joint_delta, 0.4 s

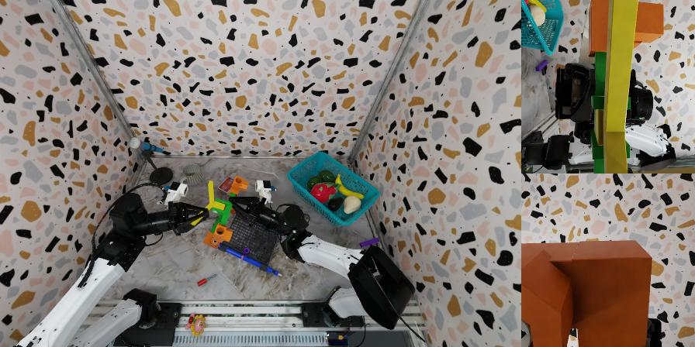R joints 41 81 36 61 -27 95, 252 22 325, 33 91 26, 14 23 -96, 16. L joints -15 49 42 -2 59 -75, 207 99 330, 27 -96 -8, -10 -11 99, 24. Camera -114 -55 889, 64 -1 -76, 0 -100 1

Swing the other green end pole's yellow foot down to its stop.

R496498503473497495485 L502501504483487521501
